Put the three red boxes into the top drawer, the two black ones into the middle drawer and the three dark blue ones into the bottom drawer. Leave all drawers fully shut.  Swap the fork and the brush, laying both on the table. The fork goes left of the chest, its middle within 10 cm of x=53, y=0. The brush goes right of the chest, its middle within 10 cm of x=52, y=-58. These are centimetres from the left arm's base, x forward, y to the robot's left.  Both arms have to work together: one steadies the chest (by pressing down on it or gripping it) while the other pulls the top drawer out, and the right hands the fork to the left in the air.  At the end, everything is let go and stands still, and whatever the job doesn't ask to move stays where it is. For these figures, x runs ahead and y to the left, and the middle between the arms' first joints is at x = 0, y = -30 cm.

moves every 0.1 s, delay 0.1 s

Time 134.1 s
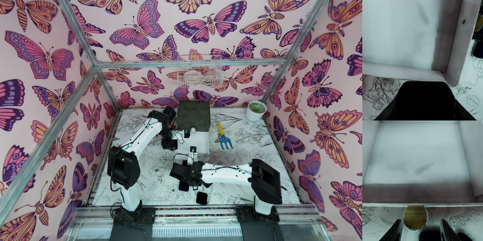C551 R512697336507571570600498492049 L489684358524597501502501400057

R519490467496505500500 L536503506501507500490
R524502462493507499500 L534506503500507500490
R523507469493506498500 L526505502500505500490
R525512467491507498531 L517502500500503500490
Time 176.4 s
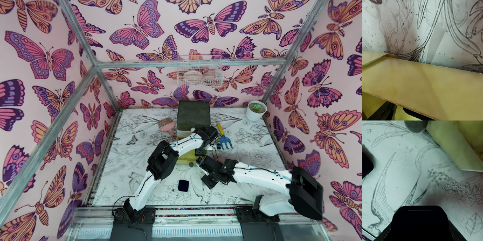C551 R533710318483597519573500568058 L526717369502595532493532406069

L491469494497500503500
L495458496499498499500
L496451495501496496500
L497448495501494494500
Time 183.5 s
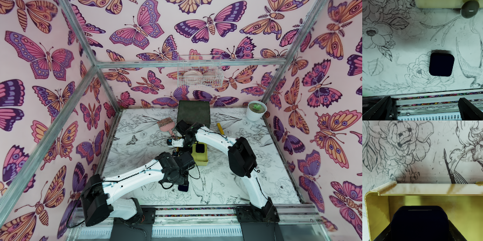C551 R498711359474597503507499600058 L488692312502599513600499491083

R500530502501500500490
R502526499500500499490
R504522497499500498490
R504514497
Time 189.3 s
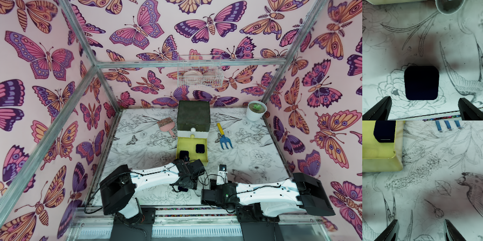C551 R545704314508575566599499490057 L500709312504599513599498483083

R496498505508504502500
R497495505508503502500
R497492505508502503500
R498489506507501503500
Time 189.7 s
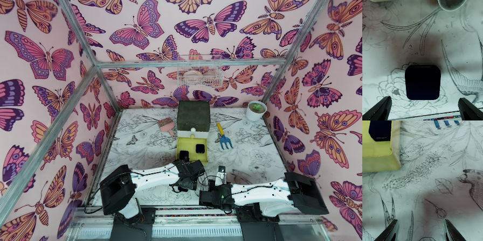C551 R545706314510574567599499486057 L500709312503599513598499483083

R499489506507501502500
R500489506507501501500
R500489506507501501500
R500490505506500501500
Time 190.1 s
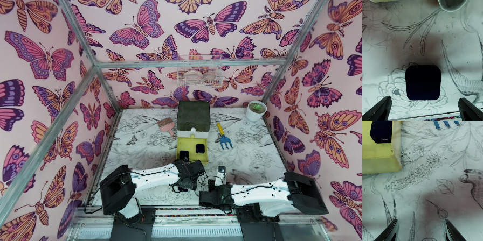C551 R544705315509572568599501486057 L500709312503599513599499483083

R500492503504500500500
R500494502
R499495501
R498497500
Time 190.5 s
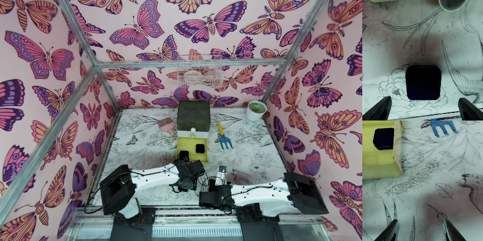C551 R545704315510570571599500485057 L500709312503599513599499483083

R498498500
hold
hold
hold
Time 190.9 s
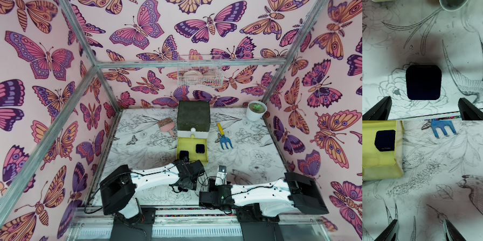C551 R544703316510569571599501485057 L500709312503599513599499483083

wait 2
L507508504502499496500
L514517507503499493500
L512528506503498494500
L510534504502498495500
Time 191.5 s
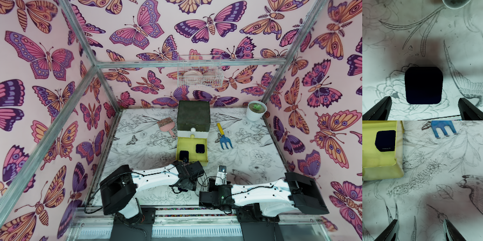C551 R544703316510569571599501485057 L500714312505599514599498484083

L504529502500499498500
L501521500499500500500
L503509501500500500460
L503505501500500500460
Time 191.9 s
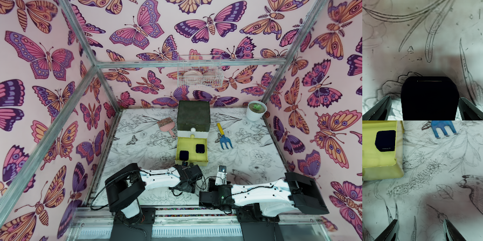C551 R544703316510569571599501485057 L499721311503599513599499485065

L502503501500500500460
L502503501500500500460
L497504499499501502460
L493504497498502504460
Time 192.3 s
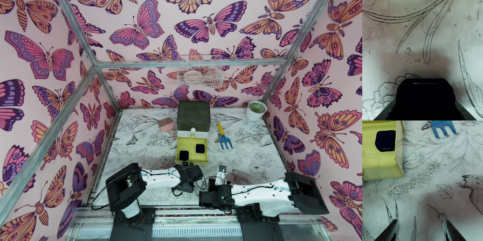C551 R544703316510569571599501485057 L499721311503599513599499484058

L491485495497501505490
L490465494497501505490
L501454511498500504490
L518448530500499499490
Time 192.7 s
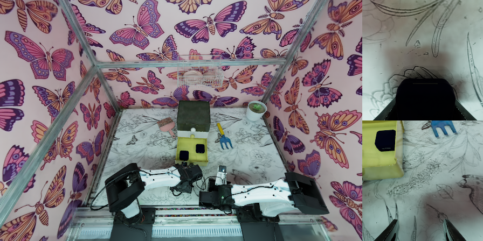C551 R544703316510570571599501485057 L497716310498599511599503484058

L526461541
L521478542500498500490
L516492537498499502490
L510496525
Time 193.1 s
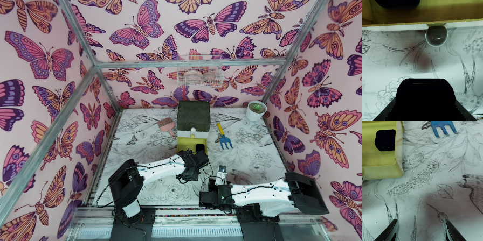C551 R544703315510570571599501485057 L506706323501599513599501488058

L514491529499500500490
L517488533499499500490
L520488538499498500490
L522492540
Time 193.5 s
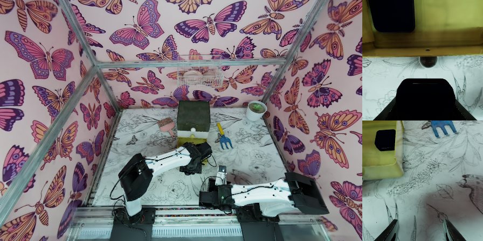C551 R544703315510570571599501486057 L511703333500599513600501490058

L520495535
L520497531
L513499521
L509500518498500500490
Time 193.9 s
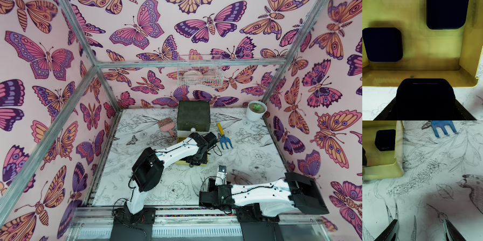C551 R544703315510570571599501486057 L518702343500599513600501491058

L507501517
L509501521500500498490
L509502520
L507502516
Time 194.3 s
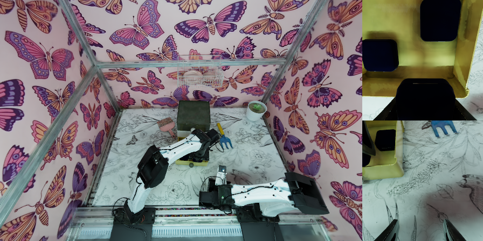C551 R544703315509570571599501486057 L520702346499599513600502492058

L509501516500500498490
L508501515
L507501515500500498490
L506502514
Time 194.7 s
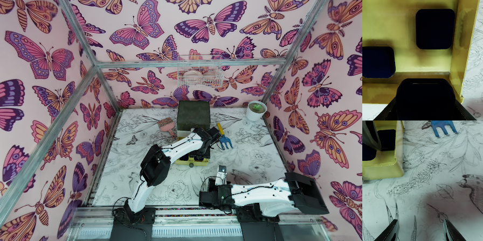C551 R544703315509570571599501486057 L522703349500599513600501492058

L504502513
L504501511
L503501509
L502501508
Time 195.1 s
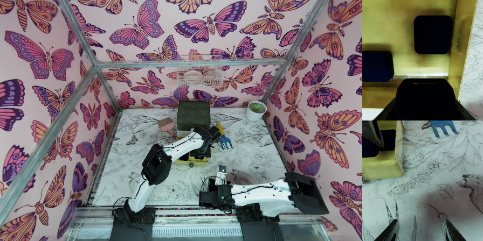C551 R544703315509570571599501486057 L523703351500599514600501493058

L502501507
L502501507
L502501507
L502501506
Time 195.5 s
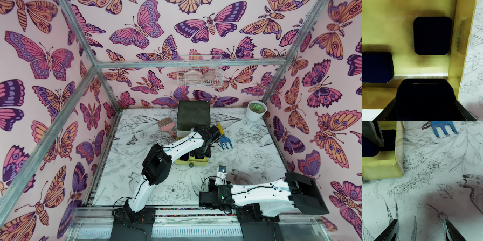C551 R544703315509570571599501486057 L523703352500599514600501493058

L502500504
L502500502
L502499500
hold
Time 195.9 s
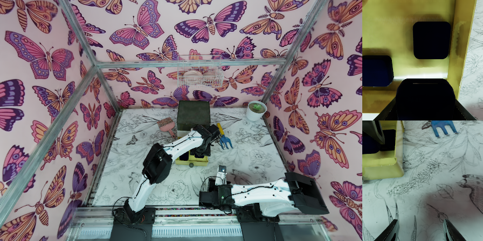C551 R544703315509570571599501486057 L523703353501599513600500492058

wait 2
L503502499502500498490
L505503499503500496490
L505516498502500497490
L504524499
